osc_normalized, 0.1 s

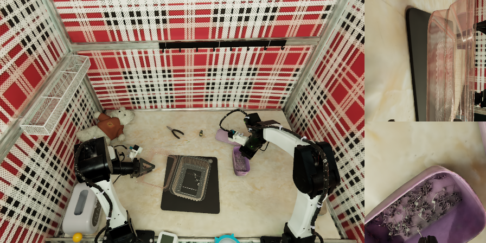R 375 -189 72, 12 13 -98, 78 -62 1, 2. L 295 261 49, 21 -90 -39, -9 -41 91, 47. Camera -148 64 899, 66 5 -75, 5 -100 -3

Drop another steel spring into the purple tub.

[0.001, -0.001, -0.003, 0.000, 0.000, 0.000, 0.63, 0.000, 0.000, 0.000, 0.000, 0.000, 0.000, -0.01]
